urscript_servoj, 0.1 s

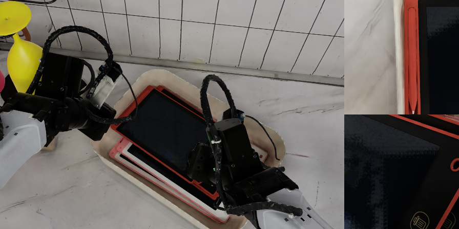R joints 31 125 92 -18 -2 39, 475 -6 53, 50 35 -79, 0 -91 -41, 43. L joints -6 126 100 -31 12 17, 542 208 76, 50 -29 -82, -48 -88 1, 3. Camera 160 24 766, 50 6 -86, 13 -99 1
servoj([0.5441, 2.1874, 1.6078, -0.3204, -0.0320, 0.6789]) # right
rq_move(135) # right
servoj([-0.1133, 2.1960, 1.7433, -0.5417, 0.2143, 0.3041]) # left
rq_move(247) # left

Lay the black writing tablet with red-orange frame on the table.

servoj([0.5665, 2.1658, 1.5457, -0.1833, 0.0084, 0.6618]) # right
rq_move(133) # right
servoj([-0.1052, 2.2070, 1.7653, -0.5642, 0.2300, 0.3220]) # left
rq_move(255) # left
